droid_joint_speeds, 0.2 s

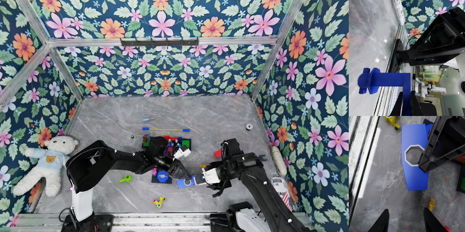R joints 11 54 41 -65 -29 -93, 144 -195 120, 6 50 -86, 95 24 20, 47. L joints -49 114 53 34 66 -55, 158 -117 113, -46 -87 -19, -23 -9 97, 10. Camera -119 -67 883, 62 1 -78, 0 -100 -1

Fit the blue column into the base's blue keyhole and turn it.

[0.00, 0.00, 0.00, 0.00, 0.00, 0.00, 0.49, -0.05, 0.15, -0.02, 0.36, 0.01, -0.19, 1.00]
